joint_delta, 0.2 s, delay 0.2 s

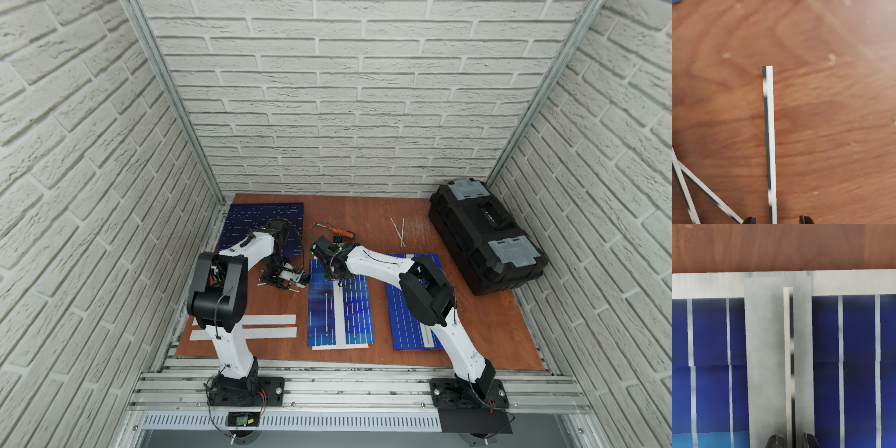R joints 51 133 105 -46 17 45, 365 54 20, 38 1 -92, 5 -100 1, 11. L joints -8 107 70 -55 0 98, 317 257 35, -3 1 -100, -96 29 3, 21. Camera -122 63 878, 64 0 -77, 1 -100 0

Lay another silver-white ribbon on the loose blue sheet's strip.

R500487528459500500499 L503521474554500504499
